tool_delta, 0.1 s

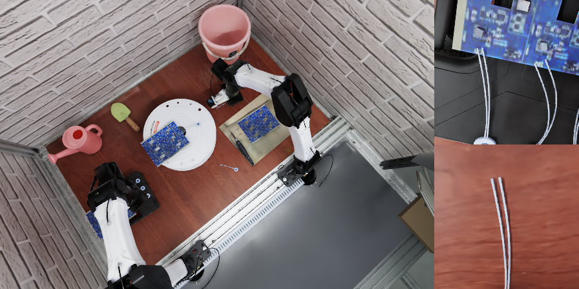R 65 904 415, -1 100 0, -43 -1 90, 36. L -295 808 -20, -5 100 -6, -77 0 64, 36. Camera 918, 0 98 22, 100 0 0

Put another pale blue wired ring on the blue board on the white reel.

R498499504501499501499 L500500500500500500499
